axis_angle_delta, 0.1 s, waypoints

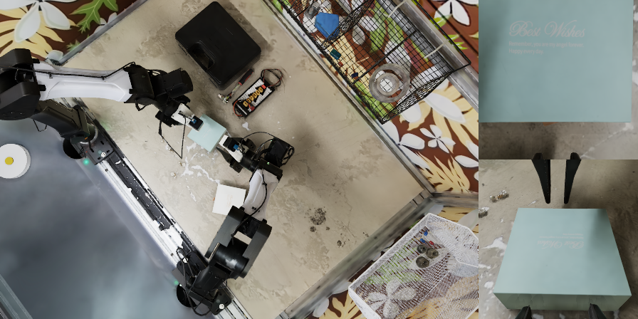R 320 -6 33, -28 88 -38, 95 30 -1, 40. L 275 132 35, 10 -37 -92, -96 -28 1, 20. Camera 278 -135 924, 6 7 -100, 77 -63 0

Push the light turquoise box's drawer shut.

right position: -0.1 -0.2 0.3; rotation: 0.35 -0.10 -0.93 0.3; gripper: 8.0
left position: 0.0 0.0 0.2; rotation: -0.89 -0.15 0.43 1.0; gripper: 6.1
